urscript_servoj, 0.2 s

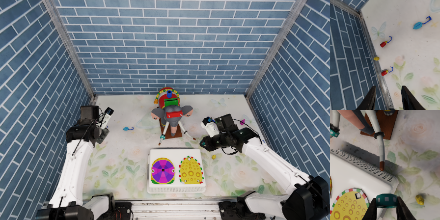R joints 24 73 58 -46 -15 3, 268 -146 153, 33 41 -85, 44 -86 -25, 26. L joints 6 67 66 -53 -12 38, 298 371 226, 56 26 -79, -32 -80 -50, 38. Camera -123 63 882, 64 -2 -77, -1 -100 1
servoj([0.4114, 1.2786, 1.0098, -0.8112, -0.2565, 0.0537]) # right
rq_move(182) # right
servoj([0.1061, 1.1642, 1.1567, -0.9222, -0.2033, 0.6678]) # left
rq_move(150) # left

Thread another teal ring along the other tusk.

servoj([0.4471, 1.3369, 0.9945, -0.6724, -0.2377, 0.0415]) # right
rq_move(197) # right
servoj([0.3370, 1.3483, 1.2305, -0.8696, -0.1193, 0.8889]) # left
rq_move(153) # left
